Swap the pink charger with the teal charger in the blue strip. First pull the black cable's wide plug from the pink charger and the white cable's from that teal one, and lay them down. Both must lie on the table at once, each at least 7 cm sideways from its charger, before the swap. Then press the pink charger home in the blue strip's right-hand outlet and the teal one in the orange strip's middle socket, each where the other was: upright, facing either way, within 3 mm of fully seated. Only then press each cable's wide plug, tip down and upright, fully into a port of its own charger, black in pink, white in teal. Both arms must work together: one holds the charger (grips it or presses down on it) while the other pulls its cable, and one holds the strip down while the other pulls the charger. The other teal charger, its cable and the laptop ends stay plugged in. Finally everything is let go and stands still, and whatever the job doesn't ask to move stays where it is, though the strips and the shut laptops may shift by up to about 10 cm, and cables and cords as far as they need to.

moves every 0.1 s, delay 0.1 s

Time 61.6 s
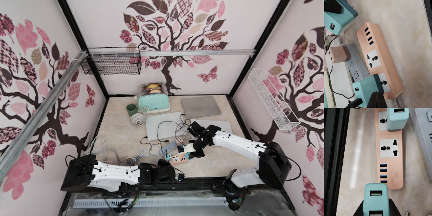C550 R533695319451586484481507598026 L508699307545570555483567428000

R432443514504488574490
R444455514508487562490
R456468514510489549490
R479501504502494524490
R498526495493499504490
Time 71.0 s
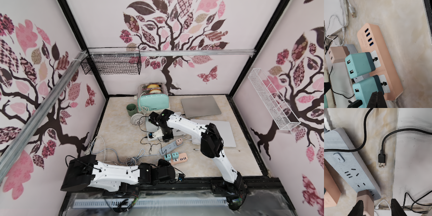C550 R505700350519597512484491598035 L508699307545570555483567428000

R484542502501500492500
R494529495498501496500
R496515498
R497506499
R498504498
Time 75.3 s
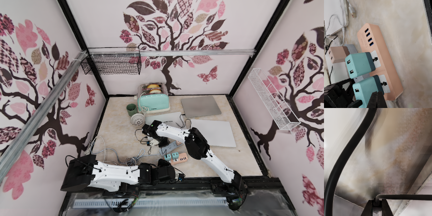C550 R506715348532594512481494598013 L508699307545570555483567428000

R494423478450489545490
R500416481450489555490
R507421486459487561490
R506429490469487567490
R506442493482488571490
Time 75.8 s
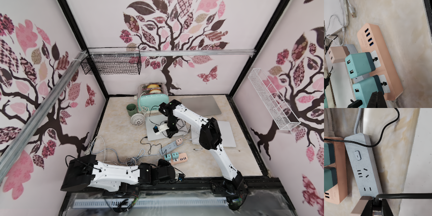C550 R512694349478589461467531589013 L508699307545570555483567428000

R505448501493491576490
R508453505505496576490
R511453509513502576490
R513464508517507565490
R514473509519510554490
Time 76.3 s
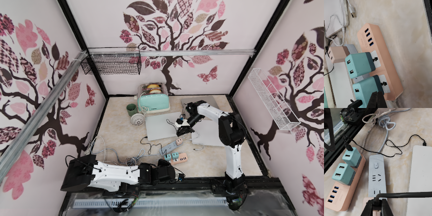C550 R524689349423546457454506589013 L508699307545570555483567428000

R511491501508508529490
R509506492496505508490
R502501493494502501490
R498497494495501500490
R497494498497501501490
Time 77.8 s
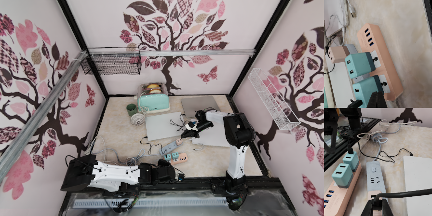C550 R529692347412532464462500592013 L508699307545570555483567428000

hold
hold
hold
hold
R498504498501497498490
R496506496501494497490
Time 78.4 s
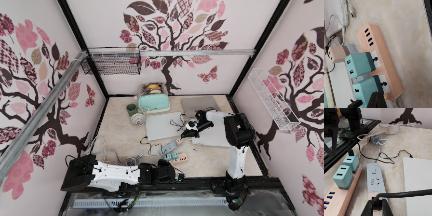C550 R529691347412531464462500592013 L508699307545570555483567428000

R496508497501494497490
R498512501502496497490
R501516502501498497490
R502518503500498497490
R502518503500498497490
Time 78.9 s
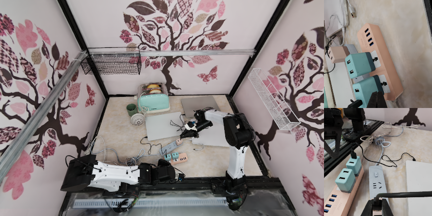C550 R527690346413532461459499591013 L508699307545570555483567428000

R502518503500498497490
R502515503501499497490
R502513503501499497490
R502513503501499497490
R502513503501499497490
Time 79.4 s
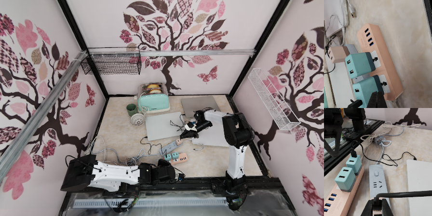C550 R527691346414532460458500591013 L508699307545570555483567428000

R501512503
R501510503
R500505503
R500501503
R500499502
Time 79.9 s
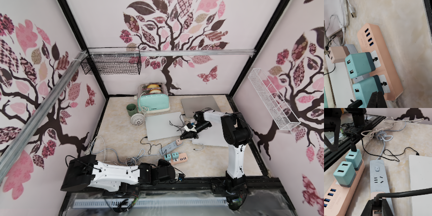C550 R528694346415534460457501590013 L508699307545570555483567428000

R500499502
hold
hold
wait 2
R501502501
R502504501
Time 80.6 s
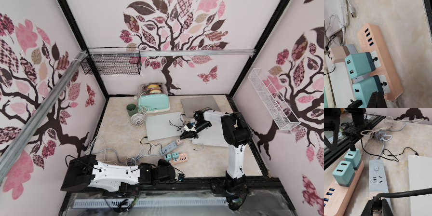C550 R527694346415534460457500590013 L508699307545570555483567428000

R502506501
R501506500
R501506500
R501507500
R505517499502499495490
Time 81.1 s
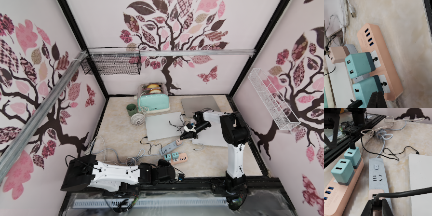C550 R527696346415534459457500590013 L508699307545570555483567428000

R509528499504497491490
R515541498507495484490
R521553498509493479490
R526563498511492474490
R530570498512491471490
R530570497511491471490
R529566497509492472490
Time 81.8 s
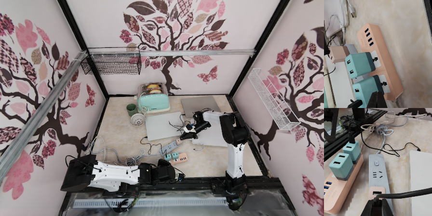C550 R528698347417538460456498590013 L508699307545570555483567428000

R529564497508492473490
R529564496509492473490
R518541497504496484490
R506519497499499495490
R503510497497501499490
R499501499496502504490
R499501498497502503490
R500502498498501502490
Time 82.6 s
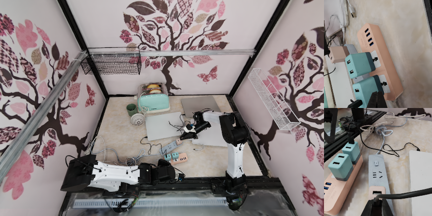C550 R528698347416536460457499590013 L508699307545570555483567428000

R500503498
R500503498
R500502498
R500502498
R501503498
R501503498
R501502498
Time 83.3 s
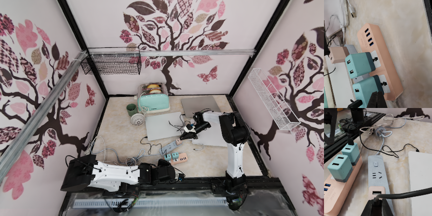C550 R528698347415534460457499590013 L508699307545570555483567428000

R500502498
R501502498
R501502498
R501502499
R501502499499500499540 L497501498498501501500
R501502499499500499540 L493503496497502503500
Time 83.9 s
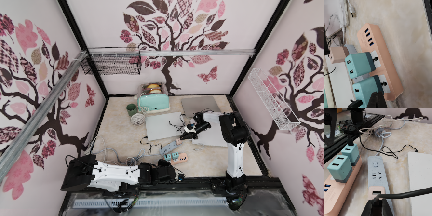C550 R528699347414533460458499591023 L508699307545570555483567428000

R507499498498499498529 L492503495496503503500
R512492498498499498500 L491501496496503502500
R526489505492507489500 L489501495495504502500
R538488515486515480500 L487502494494504503500
R537487511471522467500 L484504493493505503500
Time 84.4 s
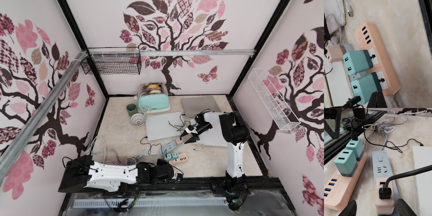C550 R534701347416538461462509592051 L506698307546573550481564425000

R531484501459526458500 L482506492492506504500
R521484493453531454500 L481507492492507503500
R517485492452535452500 L481507491492507503500
R515485493457537453500 L481506491492507502500
R514485495462539454500 L482505490493508502500
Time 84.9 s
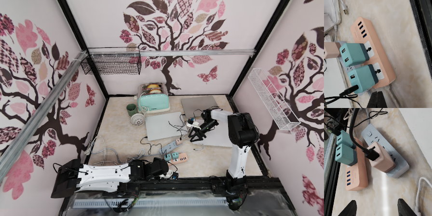C550 R544701346430561462513562577051 L501697306549576543478558421000

R514484496467542455500 L482506490493508501500
R514483498471545456500 L482507490493508500500
R514483499476549458500 L482507490493508500500
R514485500480551459500 L483506489494509500500
R513488500484554461478 L484506488494509499500
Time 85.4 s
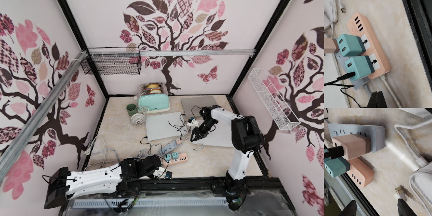C550 R549699344450580466576559528051 L495696306553577536477554419000

R513492500487557462478 L484506488494510499500
R513494501491560465488 L484507488495510498500
R513494504495562467500 L485506487495510497500
R512493505499564470500 L486506485495511497500
R512492507503566473500 L486506485495511496500
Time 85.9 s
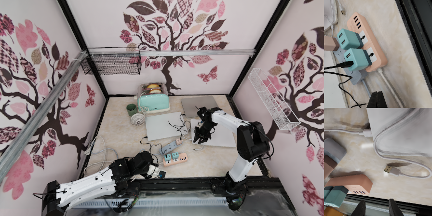C550 R553700340472593476591518463030 L489695305560574531476554419000

R512492506506568477500 L488505485496511496500
R512491507510569479500 L488507484496512496500
R511491508513569483500 L490505486497510496500
R510490508515569486500 L490504489498508495500
R502496517519556495500 L493504487498509495500
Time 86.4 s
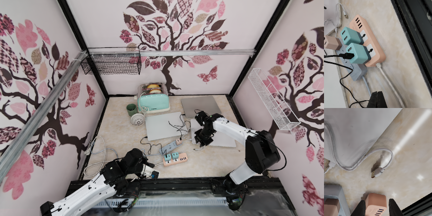C550 R556701337490599494542499409030 L484694305567569528477556420000

R493502526524543502500 L495505485498510496500
R497515512515521502500 L495504491498506497500
R502522495504504500500 L494503499499500497500
R503512496 L496504500
R499502502503498500500 L499504496
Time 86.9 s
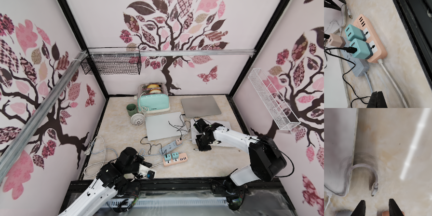C550 R558710334495600502517503401030 L481693306569565531480558421000

R496495508505499502500 L501505492498504499500
R495494509505499502500 L501504493498504500500
R496494508505499501500 L501504493498503499500
R496494507505499501500 L501504494498503499500
R497494506504499501500 L501504494
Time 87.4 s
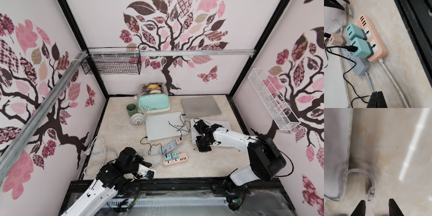C550 R558710335494600504517505402030 L481694305570565529479558421000

R498494505504500501500 L501503496
R499494505503500500500 L501501498
R500495504
R500496503
R499497503
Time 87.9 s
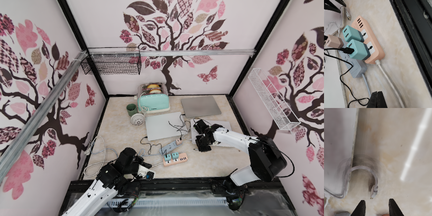C550 R558709335494600506518507402030 L481694304571565527478557421000

R499497502
R499498502
hold
hold
hold
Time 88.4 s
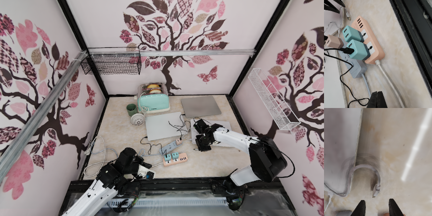C550 R557709336494600507518508402030 L481694304571565527478557421000

hold
R494507507503503504500
R489514515507506508500
R491519511506506507500
R498524502501504504500
R503524494496503500500
R506525488493502498500
